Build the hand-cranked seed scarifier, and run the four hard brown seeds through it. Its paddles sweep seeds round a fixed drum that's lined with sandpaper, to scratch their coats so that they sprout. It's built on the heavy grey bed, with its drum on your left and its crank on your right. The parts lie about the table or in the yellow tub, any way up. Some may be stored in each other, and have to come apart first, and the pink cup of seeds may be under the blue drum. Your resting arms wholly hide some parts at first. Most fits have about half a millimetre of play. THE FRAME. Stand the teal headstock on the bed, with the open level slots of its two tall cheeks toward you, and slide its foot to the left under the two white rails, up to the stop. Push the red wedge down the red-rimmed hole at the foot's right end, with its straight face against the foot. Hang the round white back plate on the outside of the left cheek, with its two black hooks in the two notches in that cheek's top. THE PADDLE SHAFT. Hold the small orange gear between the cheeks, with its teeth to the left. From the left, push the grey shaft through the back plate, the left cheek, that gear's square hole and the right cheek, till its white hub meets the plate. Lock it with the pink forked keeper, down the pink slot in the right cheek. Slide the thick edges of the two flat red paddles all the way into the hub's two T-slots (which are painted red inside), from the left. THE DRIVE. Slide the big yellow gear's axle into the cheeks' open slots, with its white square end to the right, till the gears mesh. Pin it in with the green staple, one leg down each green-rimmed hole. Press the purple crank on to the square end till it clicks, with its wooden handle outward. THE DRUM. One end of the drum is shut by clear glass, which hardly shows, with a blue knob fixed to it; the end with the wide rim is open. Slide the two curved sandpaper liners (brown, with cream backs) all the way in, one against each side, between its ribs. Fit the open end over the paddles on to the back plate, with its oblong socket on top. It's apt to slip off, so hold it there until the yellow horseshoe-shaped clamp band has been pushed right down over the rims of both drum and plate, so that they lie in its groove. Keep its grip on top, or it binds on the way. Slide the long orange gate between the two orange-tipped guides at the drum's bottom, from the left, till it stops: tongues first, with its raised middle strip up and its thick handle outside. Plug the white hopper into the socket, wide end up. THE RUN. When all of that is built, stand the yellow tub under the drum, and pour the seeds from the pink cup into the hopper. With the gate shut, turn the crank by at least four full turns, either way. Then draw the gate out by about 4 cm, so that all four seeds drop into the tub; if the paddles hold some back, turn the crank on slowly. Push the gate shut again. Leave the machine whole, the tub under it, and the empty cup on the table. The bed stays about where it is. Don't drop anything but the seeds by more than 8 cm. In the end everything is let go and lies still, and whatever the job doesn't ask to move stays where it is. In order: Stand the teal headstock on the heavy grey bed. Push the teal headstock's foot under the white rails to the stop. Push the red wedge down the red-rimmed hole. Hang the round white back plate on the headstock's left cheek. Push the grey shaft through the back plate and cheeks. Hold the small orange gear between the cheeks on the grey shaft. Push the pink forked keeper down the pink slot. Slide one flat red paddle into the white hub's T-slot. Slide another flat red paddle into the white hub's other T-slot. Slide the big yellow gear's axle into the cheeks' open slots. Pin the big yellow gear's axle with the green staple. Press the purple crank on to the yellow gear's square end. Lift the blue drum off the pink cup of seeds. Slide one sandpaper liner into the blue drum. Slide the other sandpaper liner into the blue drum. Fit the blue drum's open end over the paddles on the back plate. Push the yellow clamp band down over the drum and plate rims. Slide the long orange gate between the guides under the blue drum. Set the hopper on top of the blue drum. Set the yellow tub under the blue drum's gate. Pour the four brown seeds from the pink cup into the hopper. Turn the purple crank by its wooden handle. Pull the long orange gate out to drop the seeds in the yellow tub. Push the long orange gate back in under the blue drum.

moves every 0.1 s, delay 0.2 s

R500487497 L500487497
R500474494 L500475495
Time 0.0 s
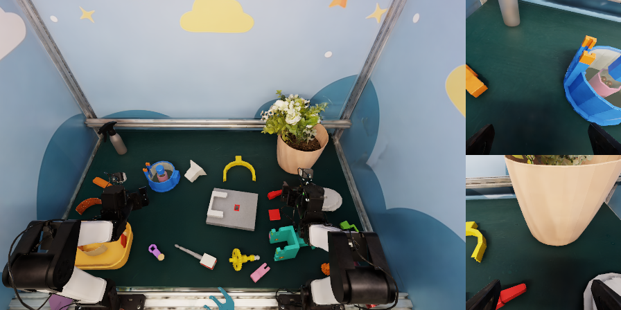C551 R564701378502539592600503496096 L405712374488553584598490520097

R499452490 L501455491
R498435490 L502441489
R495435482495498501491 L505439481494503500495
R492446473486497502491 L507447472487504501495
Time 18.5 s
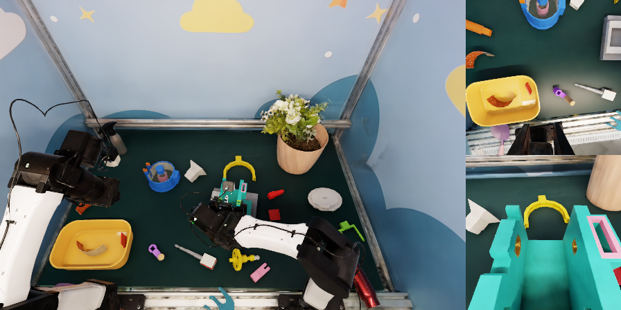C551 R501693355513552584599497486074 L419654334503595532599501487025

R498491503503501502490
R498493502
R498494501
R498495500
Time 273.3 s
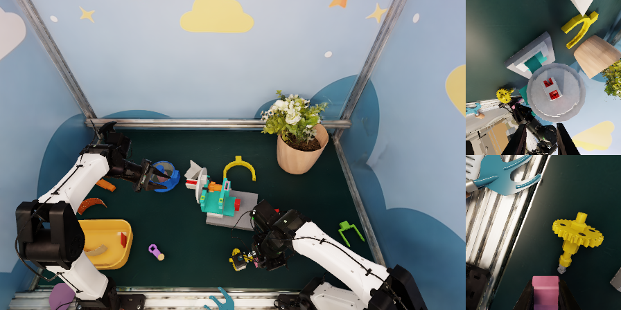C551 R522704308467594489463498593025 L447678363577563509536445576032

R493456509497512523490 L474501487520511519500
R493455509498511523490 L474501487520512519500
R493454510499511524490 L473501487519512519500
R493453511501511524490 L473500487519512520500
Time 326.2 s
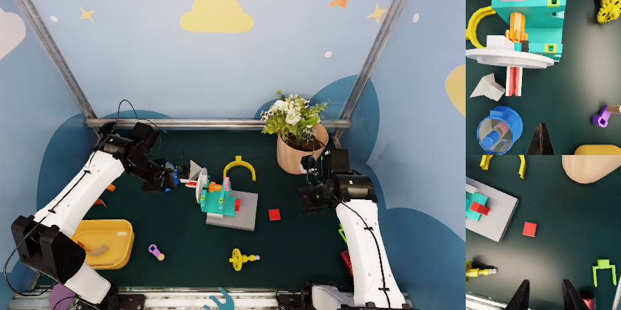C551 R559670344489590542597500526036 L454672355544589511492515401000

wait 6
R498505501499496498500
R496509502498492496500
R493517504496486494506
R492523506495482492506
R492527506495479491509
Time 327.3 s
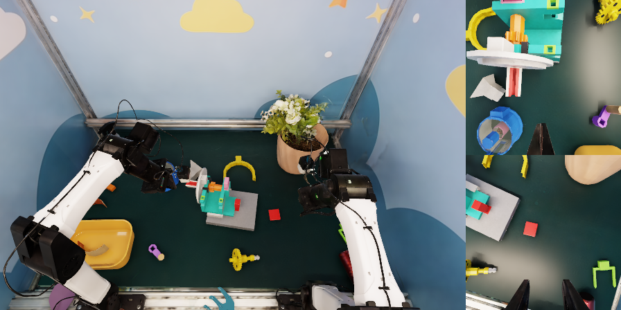C551 R559670344488590542596499528036 L454672355545589510492515401000

R492528507495477491505
R492527507496477491507
R492527507496476490505
R492527507496476491508
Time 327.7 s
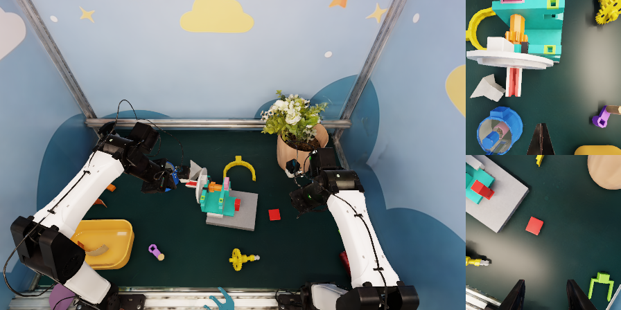C551 R555678346486593533587495549046 L454672355545589510492515401000

R493527507496475491505
R493527507496475491507
R492528505495475491505
R492528505495475492508
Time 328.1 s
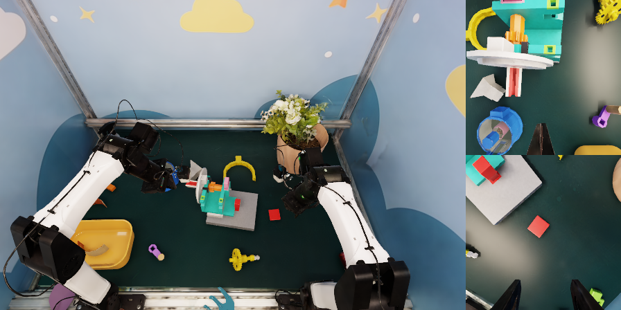C551 R552684349486595527575492566054 L454672355545589510492515401000

R493528504495475492506
R493528504495475493500
R492528503495474493500
R492528503494474493500
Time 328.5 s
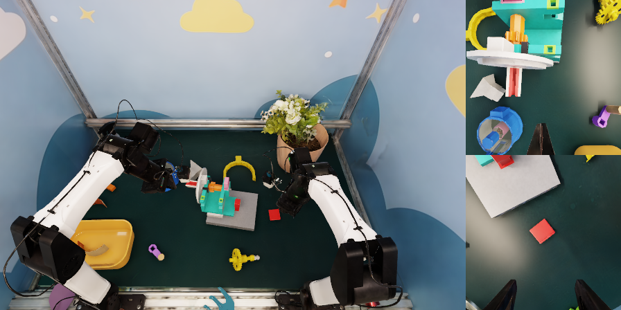C551 R548693352486597519554491584063 L454672355545589510492515401000

R493528503494474493500
R493527503494475493500
R494523503495476494500
R495516503497481496500
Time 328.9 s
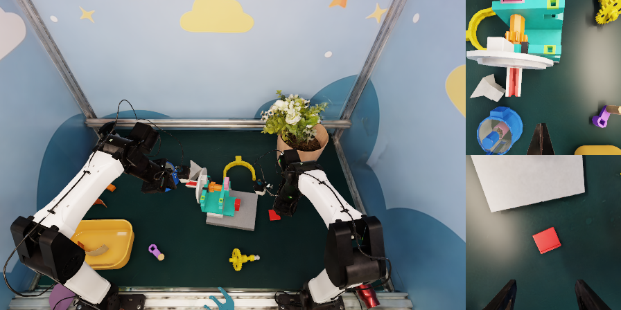C551 R545701354488599510531494595063 L454672355545589510492515401000

R497511503498484497500
R497509503498486497500
R497509503497487497500
R497510501497488497500
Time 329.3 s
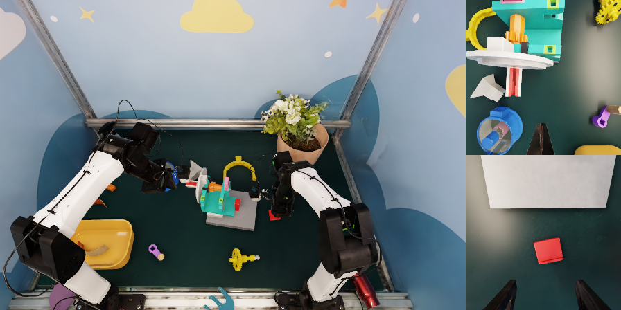C551 R542707355489599505514496599063 L454672355545589510492515401000

R499508499497491497500
R500507498497491497500
R500508499497491497500
R499509499496491497500
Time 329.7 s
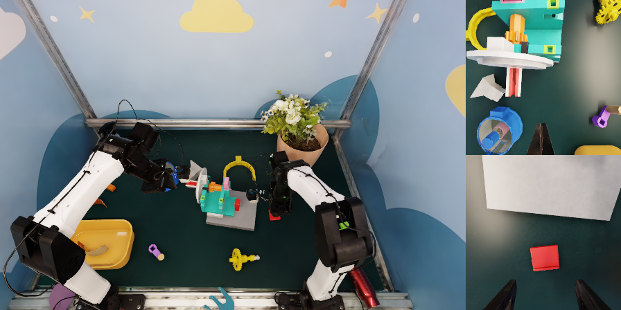C551 R541709356490599504504496600063 L454672355545589510492515401000

R500507499497493497500
R501504498497495498500
R502502497497497498500
R502501496497498498500
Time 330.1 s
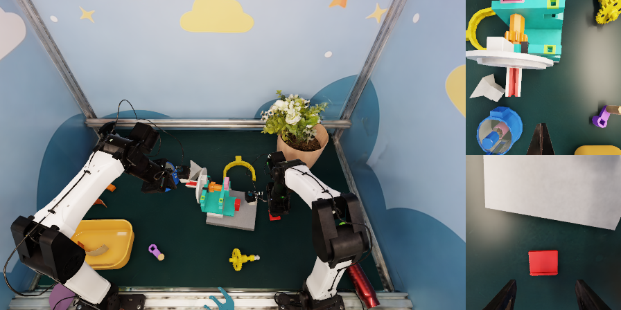C551 R540711357491600502497498600063 L454672355545589510492515401000

R503502495497499498500
R503502495497499498500
R503502495497499498500
R502502495497499499500
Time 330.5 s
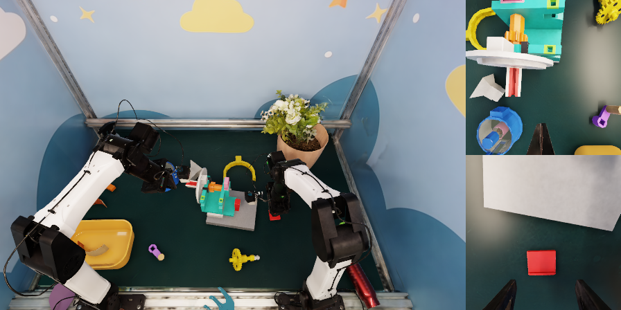C551 R540711358491600502495497600063 L454672355545589510492515401000

R501501496
R501500497
hold
hold
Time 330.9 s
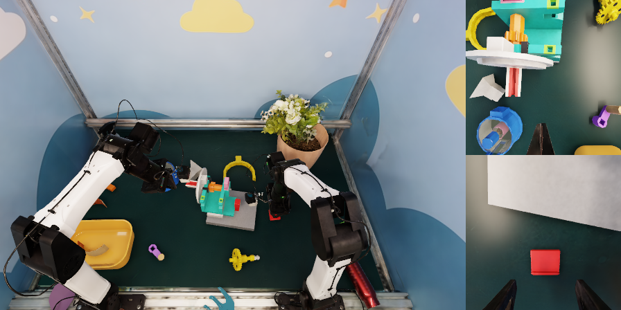C551 R541712357492600500494500600063 L454672355545589510492515401000

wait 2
R499508501
R498517500
R498517500
R499522499
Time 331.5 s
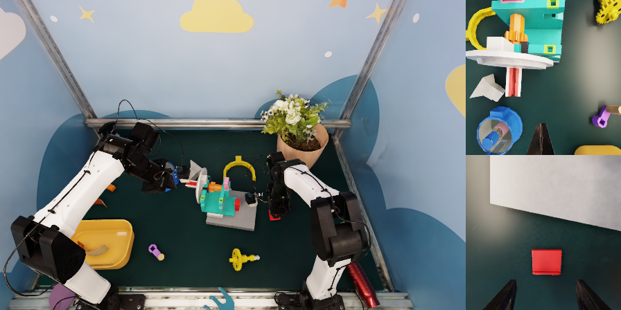C551 R541712356492600500494500600063 L454672355545589510492515401000

R498520500
R497520500
R497519499
R498515499
